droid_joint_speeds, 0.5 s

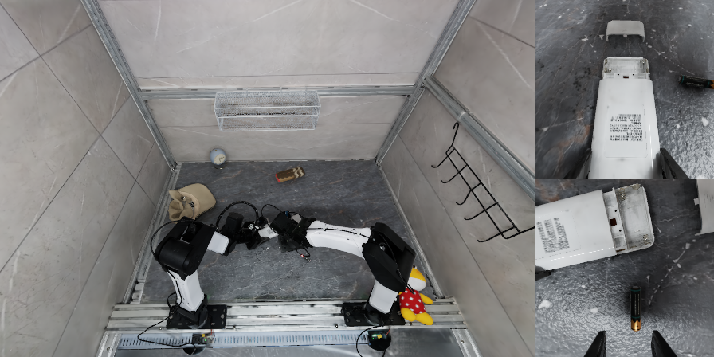R joints 52 104 65 -37 10 40, 249 -30 47, 28 8 -96, 21 -98 -2, 36. L joints -22 106 31 31 34 29, 305 74 17, 33 -75 -58, -91 -41 0, 53. Camera -105 55 907, 63 0 -78, -1 -100 -1

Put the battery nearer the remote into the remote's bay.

[0.00, 0.05, -0.04, 0.09, 0.00, 0.01, 0.63, 0.00, 0.00, 0.00, 0.00, 0.00, 0.00, 0.59]
